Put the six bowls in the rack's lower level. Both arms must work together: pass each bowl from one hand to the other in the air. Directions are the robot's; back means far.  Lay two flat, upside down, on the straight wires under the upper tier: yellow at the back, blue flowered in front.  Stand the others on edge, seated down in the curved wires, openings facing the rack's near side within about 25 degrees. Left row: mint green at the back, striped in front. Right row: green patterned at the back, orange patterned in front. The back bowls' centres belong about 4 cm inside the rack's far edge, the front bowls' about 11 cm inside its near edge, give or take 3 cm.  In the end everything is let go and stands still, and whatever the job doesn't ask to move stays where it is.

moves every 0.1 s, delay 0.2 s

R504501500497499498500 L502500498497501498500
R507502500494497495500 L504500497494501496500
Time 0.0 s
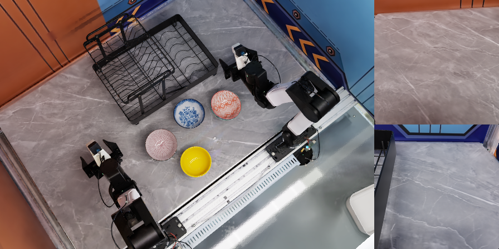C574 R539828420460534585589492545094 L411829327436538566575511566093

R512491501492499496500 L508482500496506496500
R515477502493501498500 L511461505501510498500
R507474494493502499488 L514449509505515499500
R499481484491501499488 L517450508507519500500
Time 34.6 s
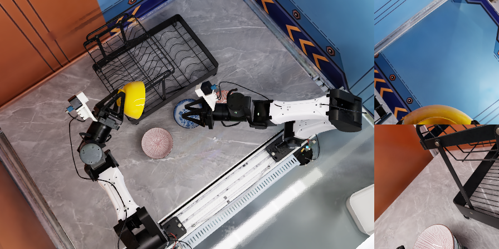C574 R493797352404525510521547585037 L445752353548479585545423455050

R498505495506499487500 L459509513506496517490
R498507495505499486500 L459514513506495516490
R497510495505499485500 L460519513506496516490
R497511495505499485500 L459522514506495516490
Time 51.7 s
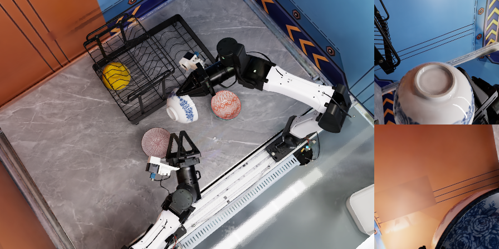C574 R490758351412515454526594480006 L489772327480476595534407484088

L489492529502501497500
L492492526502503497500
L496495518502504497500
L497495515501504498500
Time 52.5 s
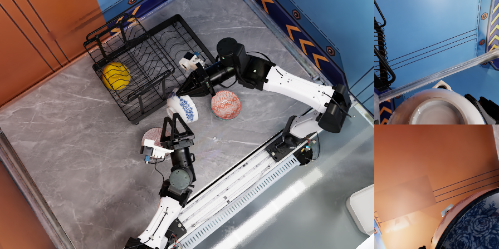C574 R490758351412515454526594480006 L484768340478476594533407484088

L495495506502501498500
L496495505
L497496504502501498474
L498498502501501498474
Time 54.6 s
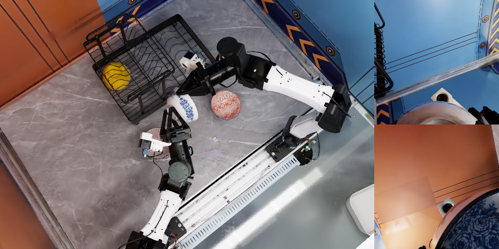C574 R490759352412516455527594480006 L482768344476476594533407484047

R500498498 L503499499501501499482
R500498498 L503499499501501499482
R500498499 L503499499
R499498499 L503499499
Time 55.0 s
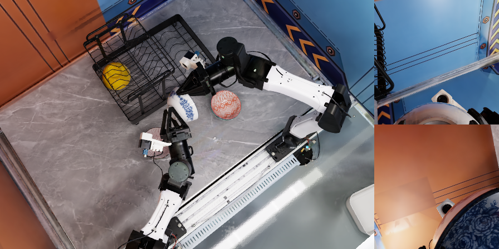C574 R490759352412516455527594480006 L482768344476476594532407484047

R500498499 L503499500
R499498499 L502499500
R499498499 L502499500
R499498499 L502499500
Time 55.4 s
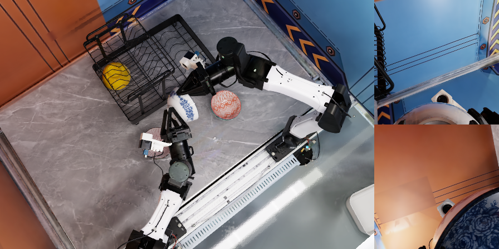C574 R490759352412515455527594480006 L482768344475476594532407484047

R499498499 L502499500
L502499500
L502499500
L502499500
L502500500
L502500500
L502500500
R500499500500500501521 L502500500
R500500500500500501521 L502500500
R500501501500500500517
R501507506499502497500 L494501500499497502490
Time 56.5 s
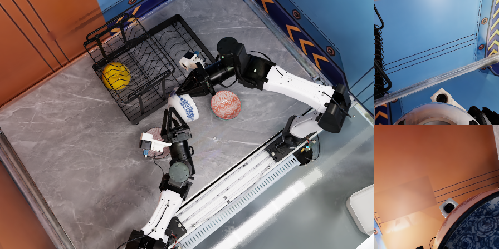C574 R490757351412514454525595481018 L483768344477475594530406482047

R502507506499502497500 L494502500498497503490
R501507505499501497500 L494501500498497503490
R501507504499501497500 L494502500498497503490
R501507504499501497500 L496502500498497502490
R507508504499500497500 L496501499
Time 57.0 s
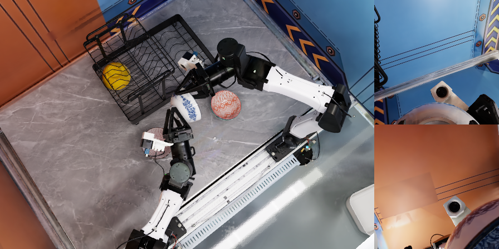C574 R490756350413513453525595481026 L484768344479474594530406481047

R514508505500498497500 L496500499
R522512511502499495500 L496500498501501504490
R530515514505501493500 L497498497502505508490
R530524509509501489506 L489502492503508514490
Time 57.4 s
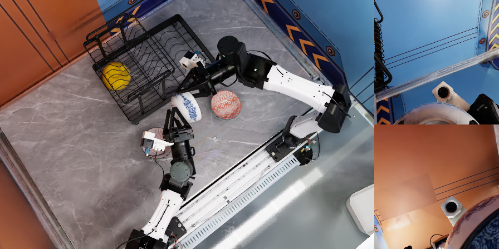C574 R491758353413515453527594480027 L484769344479476595533407484047

R526531502512501485506 L482507487504510518490
R521537495515499482506 L479512485504510521490
R519544495516499479500 L481513484504511523490
R519547496516498477500 L486509485505513524490
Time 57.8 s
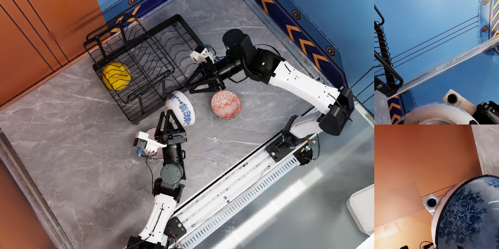C574 R498763358413526458534593487033 L479773343488476596545412484047

R518549496516498475500 L488506485506514524490
R518551499516498474506 L488503486507514524490
R518552501516498473506 L489503488507513525490
R519549503516499474505 L487505490507512524490
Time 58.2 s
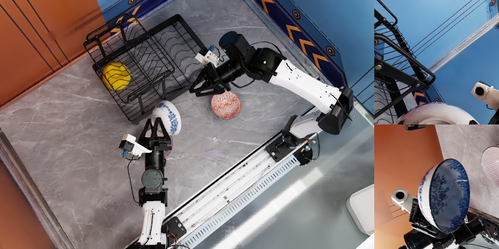C574 R502772358419547464549587502036 L469782340500481598562423485047

R519547504516499474500 L486508492506511524490
R520545504517499474500 L485507492506510523490
R521543505517498474500 L485505492506510523490
R522542506517498473500 L484502493507509522490
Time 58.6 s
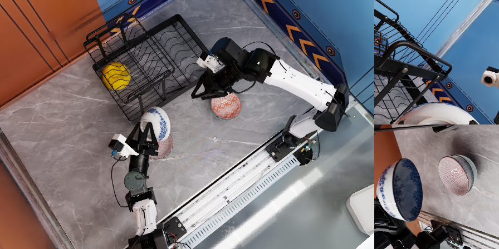C574 R505783359432568473566573516041 L460789339514485598575436480047

R523541506516499473500 L482500495507509523490
R524541506516499473500 L479497500508509524490
R525540506516499473500 L476496504509509526490
R525538507516498473500 L473499510509508526490
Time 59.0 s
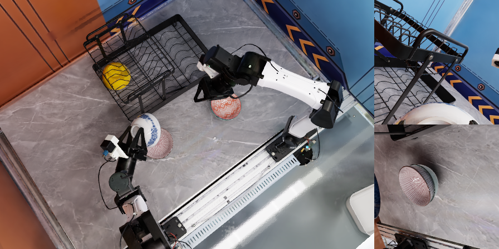C574 R509794361450585486580552529041 L451796338525490596583451474047

R525536507515498474500 L470504514508508525490
R523529506512499478500 L477502512507506520490
R523527506511499479500 L477503516508505519490
R523527505511499479500 L477505521508505518490
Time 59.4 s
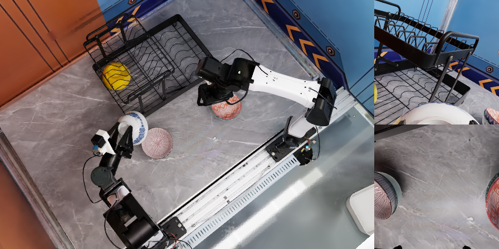C574 R511802362465594497587533536041 L443798342534492594588467465047

R523527504510499479500 L476507524507504516490
R522527502509499480500 L476508523506502514490
R523524502508499481500 L481506520505501511490
R523523501507499482500 L483506519504501509490
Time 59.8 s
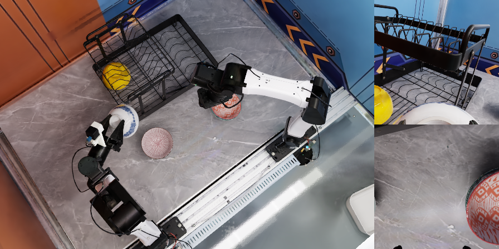C574 R513807364477597507590519540041 L436800348542493590589484457047

R523522500505500483500 L484508517503500506490
R523521500504500484500 L486509515502499504490
R523519499503500485500 L489508512
R523519498502500485500 L490506510501498501490
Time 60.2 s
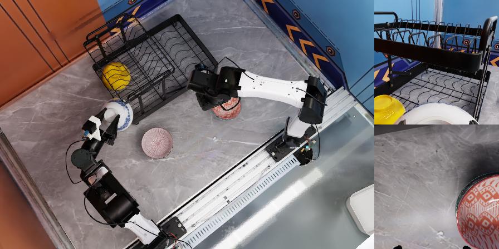C574 R514810365483598513590510542041 L432801354547493588588496453047

R522519496501500486500 L491505510
R522519496501500486500 L490505511500498501490
R522519496501500486500 L490506512
R522519496501500486500 L490506512500498500490
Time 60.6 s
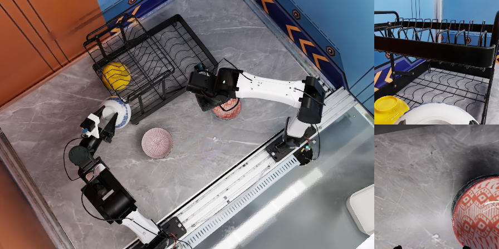C574 R514811365486598515590507542041 L430803356548494588588499452047

R522518496501500486500 L492507510
R522517496500500487500 L493507507499497498490
R521515496500500487500 L494505505499497498490
R521514496500501488500 L494504505500497498490
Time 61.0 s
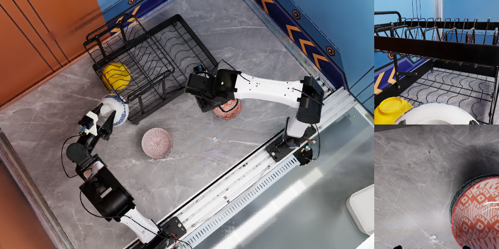C574 R514812365487598516590505543041 L429803358548494587588501452047

R522514496500501488500 L494503505500497498490
R521514496500501488500 L494503505500497498490
R519512497500501490500 L495501504500497499490
R513508498500501493500 L495499503
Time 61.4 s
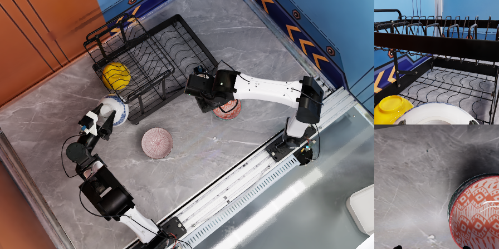C574 R516813365490598516590502543041 L429804358548494587588501452047

R508503499500501496500 L497498502
R503500500 L498499501
hold
hold
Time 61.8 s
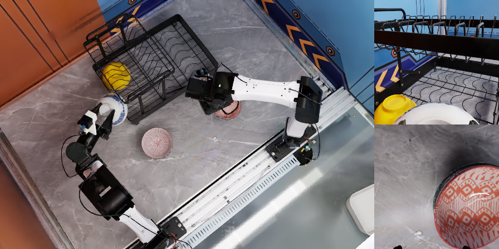C574 R519816364498599516590495543041 L427804359546494588589500454047

hold
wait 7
R496503501500499503500 L503498504501501499490
R493508502500499504500 L506496508503502498490
R496518503499499504500 L514496518505504497490
